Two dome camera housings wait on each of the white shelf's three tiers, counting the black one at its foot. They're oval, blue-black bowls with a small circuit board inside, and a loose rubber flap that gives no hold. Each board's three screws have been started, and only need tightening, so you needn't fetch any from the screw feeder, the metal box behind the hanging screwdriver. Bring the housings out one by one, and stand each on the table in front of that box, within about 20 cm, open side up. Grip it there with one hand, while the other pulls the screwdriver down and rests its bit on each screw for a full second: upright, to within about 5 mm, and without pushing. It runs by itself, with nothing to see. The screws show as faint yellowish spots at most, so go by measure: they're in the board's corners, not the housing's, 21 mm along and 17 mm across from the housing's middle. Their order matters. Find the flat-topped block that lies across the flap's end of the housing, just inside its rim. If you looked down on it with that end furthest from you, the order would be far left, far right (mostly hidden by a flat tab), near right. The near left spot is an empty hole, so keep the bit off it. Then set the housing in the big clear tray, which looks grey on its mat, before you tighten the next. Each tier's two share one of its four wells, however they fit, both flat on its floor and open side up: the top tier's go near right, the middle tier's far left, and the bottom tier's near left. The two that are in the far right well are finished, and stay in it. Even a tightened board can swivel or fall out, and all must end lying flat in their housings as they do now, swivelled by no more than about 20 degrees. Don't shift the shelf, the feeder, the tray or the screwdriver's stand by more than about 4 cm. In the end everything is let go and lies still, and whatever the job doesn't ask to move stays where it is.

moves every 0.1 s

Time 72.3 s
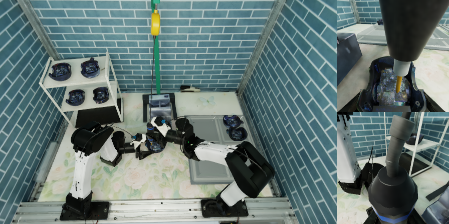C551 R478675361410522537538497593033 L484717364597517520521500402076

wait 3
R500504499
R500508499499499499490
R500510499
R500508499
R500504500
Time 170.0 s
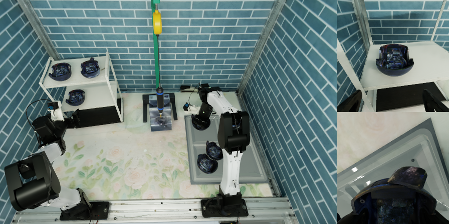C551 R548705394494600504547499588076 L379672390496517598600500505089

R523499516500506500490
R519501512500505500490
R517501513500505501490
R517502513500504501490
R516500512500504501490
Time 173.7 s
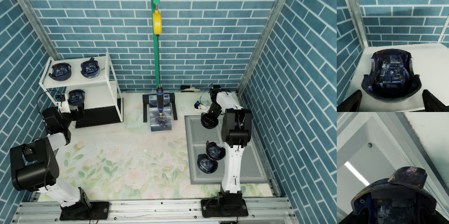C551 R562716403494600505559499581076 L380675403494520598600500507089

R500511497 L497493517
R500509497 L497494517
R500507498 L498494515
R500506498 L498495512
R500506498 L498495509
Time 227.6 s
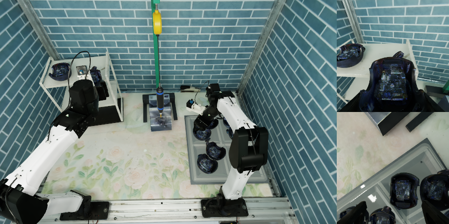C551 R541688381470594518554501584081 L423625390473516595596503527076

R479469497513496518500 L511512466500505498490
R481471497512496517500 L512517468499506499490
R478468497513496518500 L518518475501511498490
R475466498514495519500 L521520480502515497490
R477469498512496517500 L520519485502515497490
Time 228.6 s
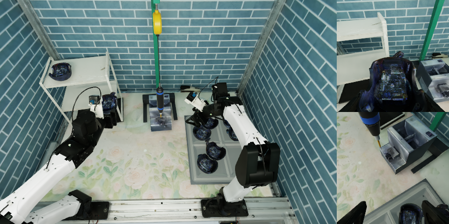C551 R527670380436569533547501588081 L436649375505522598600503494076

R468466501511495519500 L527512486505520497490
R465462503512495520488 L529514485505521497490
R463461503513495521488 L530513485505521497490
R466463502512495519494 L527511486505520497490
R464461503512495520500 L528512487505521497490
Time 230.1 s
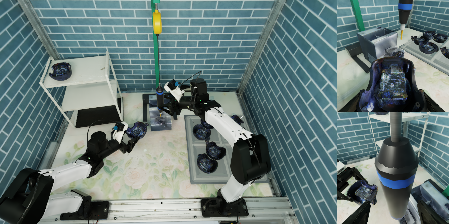C551 R493652387410531532534503594070 L463686365568524569572497431076

R484487511505503503500 L525507498508520496490
R488487509505503503486 L526510497507521496490
R493488506505503502486 L528508497509523495490
R496487505505503502492 L525506499508520496490
R496488505505502502500 L526506501509521495490
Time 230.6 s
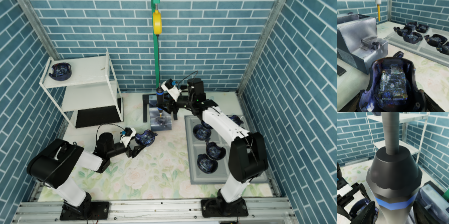C551 R490652388411531533535503594056 L472700363583524551554494416076

R496488504505502503500 L528504502510522495490
R495487504505502503500 L525505502509520495490
R496489503504501502500 L524511500507521496490
R498492502503501501500 L524511498506521496490
R500495502 L523512499505520497490
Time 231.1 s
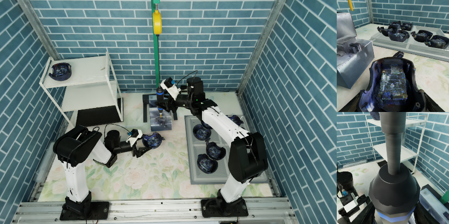C551 R489650389411528535536500593056 L480708365593519532533496406076

R500498501 L518513496504516498490
L513511495503512498490
L509511495503509498490
L508508496502507498490
L507506497502506498490
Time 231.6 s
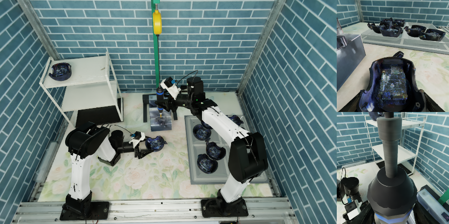C551 R489649389411528536537500593056 L483714364596518523524497403076

L506504498502505498490
L505505498502504499490
L505505498501503499490
R500500499500500500482 L505505498501503499490
R500500499500500500482 L505505499501503499490
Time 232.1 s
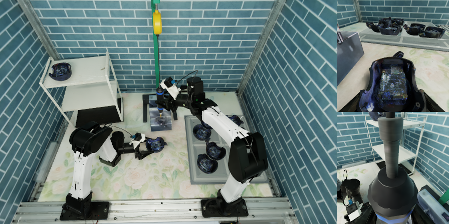C551 R489649389411528536537500593043 L483716364596517522523499403076

R500500499500500500472 L505503499501503499490
R501500499500500500481 L504503498
R501500499500500500488 L504503497
R501500499500500500488 L504503497498502500490
R501500499500500500488 L504503497498502500490
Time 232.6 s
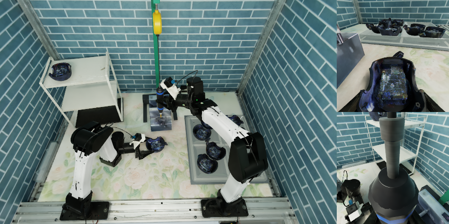C551 R489649389411528536537500593032 L483717364596516522523500403076

L504503497498502500490
L503503497
L502503498
L501503498
L500502499
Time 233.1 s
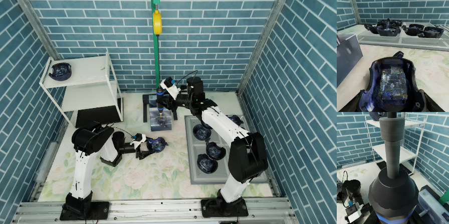C551 R489649389411528536537500593032 L484717364597516521521501402076

L500502499
L500503499
L500502499
L500502499
L499502499
L500502499
L500502499
L499502499
L499502499
L500502499
L500502499
L500502499
L499502499
L499502499
L500502499
hold
R498507492
R497514484501500501490
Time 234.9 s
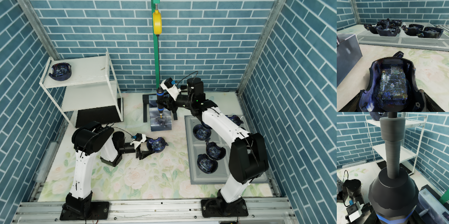C551 R489651388411528535537500593032 L484717364597516521521500402076

R495522475502500502490
R492524470503500503490
R492521474504500503490
R493522478505501503490
R494522483505502503490
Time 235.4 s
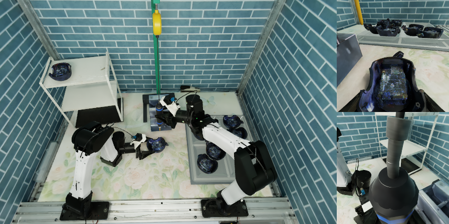C551 R488662375410526534535499594032 L484717364597516521521500402076

R494521486505502503490
R495519492504502503490
R496515497503502502490
R496513500503501502490
R496513500
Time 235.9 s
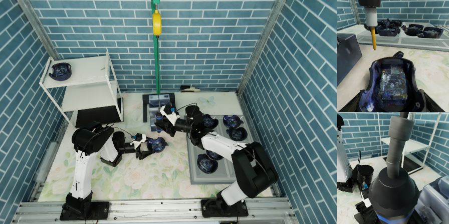C551 R488669371409522536536496593032 L484717364597516520521500402076

R495514500
R495518501
R495519502
R496521502
R496521502497501498490
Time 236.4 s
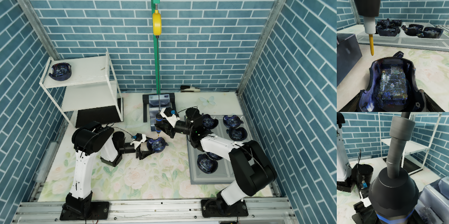C551 R488671371409520537536495593032 L484717364597516520521500402076

R496519501497501498490
R496517501497500498490
R496515501497500499490
R496515501497500499490
R497514501497500498490
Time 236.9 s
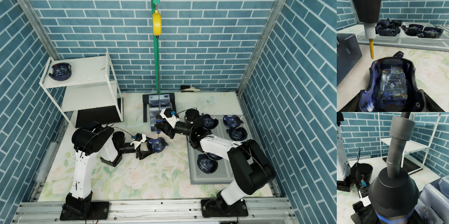C551 R487672371409520537537494593032 L484717364597516520521500402076

R497514501497500498490
R497512501497500498490
R498509500
R499504500
hold
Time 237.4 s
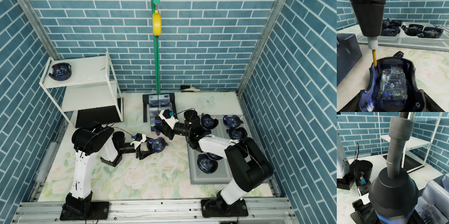C551 R487675371410522536537496593032 L484717364597516520521500402076

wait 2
R502505500
R503508501499500499490
R504510501
R503507501
R503504501
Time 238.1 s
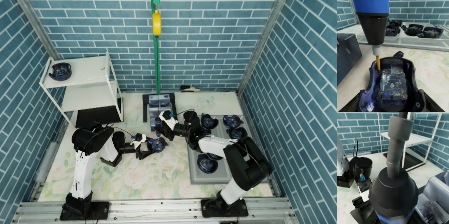C551 R487678371410524536537497593032 L484717364597516520521500402076

R502501501
R503499502
R503499502
R503499502
R501499501
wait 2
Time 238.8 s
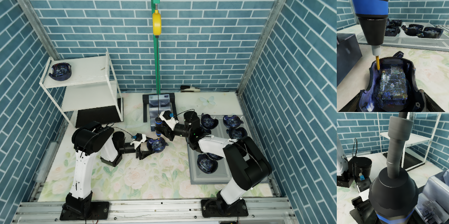C551 R487678371410524536537497593032 L484717364597516520521500402076

R501502499499499500490
R501505498497499499490
R501507497496500498490
R501510496495500497490
R501510497495500497490
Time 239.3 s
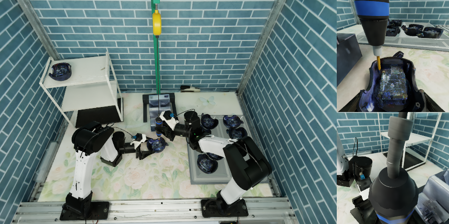C551 R487678371410524536536498593032 L484717364597516520521500402076

R501509497495500497490
R500507497496500498490
R500506498497500498490
R500504498497500499490
R500504498497500499490
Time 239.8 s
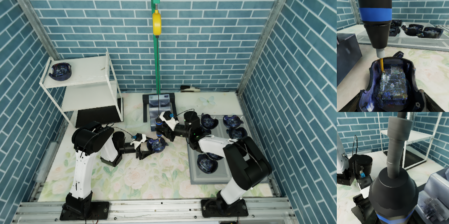C551 R488680371410526535536499593032 L484717364597516520521500402076

R500504498
R500503499
R501502500
R501502500
R500502499
R500502499
R500502499
R501502499
R500502499
R500502499
R500502499
R501502500
R501502500
hold
R500502499
R500502499
R500502499
R499491502505500502490
R497480505510500505490
R498474499511500506490
R500466494513500507490
R501470489513500507490
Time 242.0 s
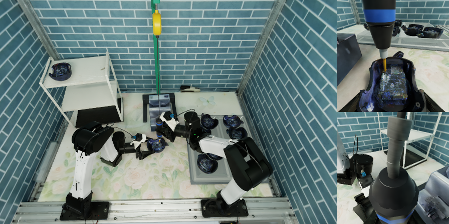C551 R488679369410526535536501593032 L484717364597516520521500402076

R500473486512500506490
R498477488511500505490
R498480492510501504490
R498482496510501504490
R499484497509502503490
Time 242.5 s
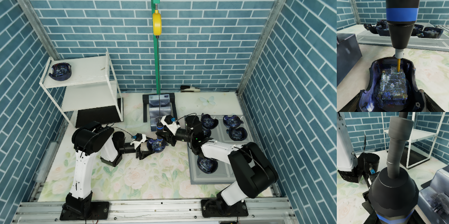C551 R489680364410526534536501593032 L484717364597516520521500402076

R498485497509501503490
R498485498508501503490
R498487499507501503490
R499490499506501502490
R499490499506501502490
R498490499507501502490
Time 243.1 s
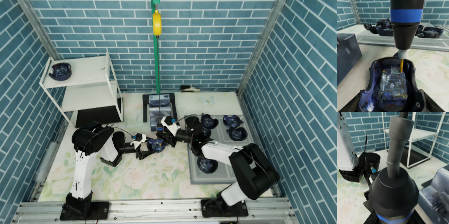C551 R489680363410526534536501593032 L484717364597516520521500402076

R498490500507501502490
R498489500507501502490
R498490500507501502490
R498490500507501502490
R499489501506500502490
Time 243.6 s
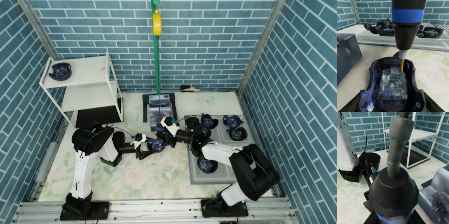C551 R489680363410526535537500593032 L484717364597516520521500402076

R499490501505500502490
R499490502505500502490
R499490502505500502490
R499491502504500502490
R499492501504500501490
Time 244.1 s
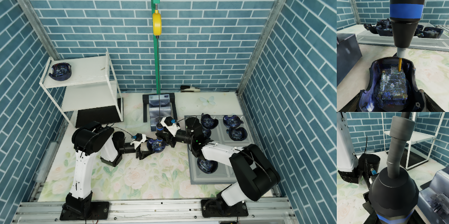C551 R489679363410524536537499593032 L484717364597516520521500402076

R499494501
R499496501
R500498501
hold
hold
R500500501
R500501501499500500490
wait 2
R500503500497500499490
R501506500496500498490
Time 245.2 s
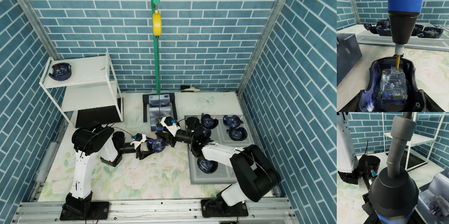C551 R489678363410523537537497593032 L484717364597516520521500402076

R501508499495500498490
R501510498494500497490
R501508499495500498490
R501507499496500498490
R500505500496500499490
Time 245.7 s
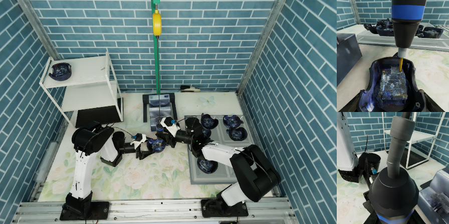C551 R489679363410525536537498593032 L484717364597516520521500402076

R500505500497500499490
R500505500497500499490
R500505500497500499490
R500504500497500499490
R500503500
R500503500
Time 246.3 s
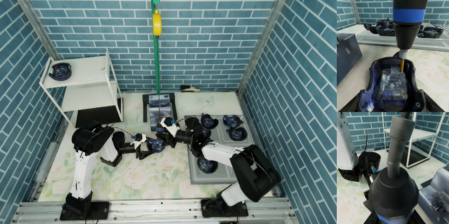C551 R489680362410527536537499593032 L484717364597516520521500402076

hold
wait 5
R499491503504500503490
R497480505509500506490
R490474506511500507490
R484468506512500508490
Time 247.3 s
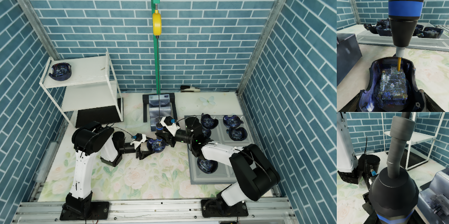C551 R488678363410523536537498593032 L484717364597516520521500402076

R479475502509500506490
R478483499506500504490
R482490498504501503490
R487496499502502501490
R490498500502502501490
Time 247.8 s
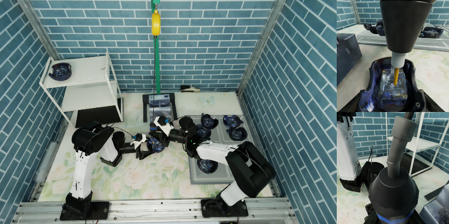C551 R481675362409521535535497594032 L484717364597516520521500402076

R492499500502502501490
R492499500501502500490
R493498500
R495499500501501500490
R497502500500501499490
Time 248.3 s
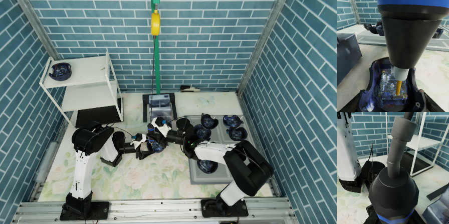C551 R479677361409522535536497593032 L484717364597516520521500402076

R498501500
hold
R498499500
R498498500
R498498500
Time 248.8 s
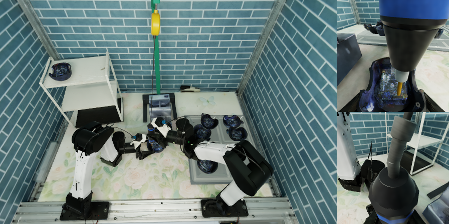C551 R479678361409523536536498593032 L484717364597516520521500402076

R498498500
R499498500
R500498500
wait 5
R500500500
R500501499500500500490
hold
hold
R501503499498500499490
R501506498497500498490
R502509498496500497490
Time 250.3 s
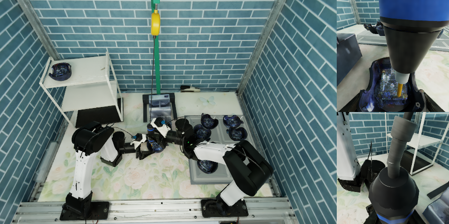C551 R478678361410524536537498593032 L484717364597516520521500402076

R502511497495500496490
R502509498496500497490
R501507498497500498490
R501505499
R501504499
R501504499
R501504499
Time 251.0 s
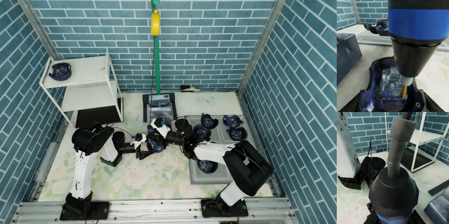C551 R479680361410526535537499593032 L484717364597516520521500402076

R501504499
R501503499
R501502499
R501502499
R501502499
R501503499
R501502499
R501502499
R501502499
R501502499
R501502499
R501502499
R501502499
R501502499
R501502499
R500502499
R500502499
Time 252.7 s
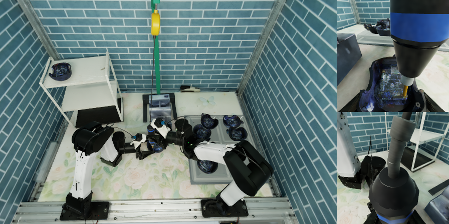C551 R479680361410527535537500593032 L484717364597516520521500402076

R500502500
hold
R500502500
R500502500
R500502500
R500502500
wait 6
R498491502504500503490
R497480504508500506490
R497469505508500507490
R497457506509500507490
R502447516508500506490
R506437525507500505490
R510433532506500504490
R513437535506500503490
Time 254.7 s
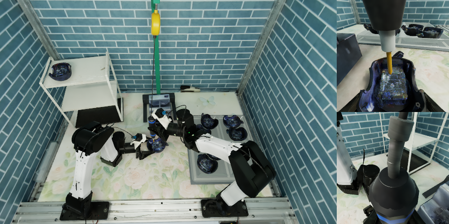C551 R481670368411528536538503592032 L484717364597516520521500402076

R513443533507498502490
R513448533507498502490
R508461524507497502490
R507465525506497501490 L499500500
R509465528505497501490
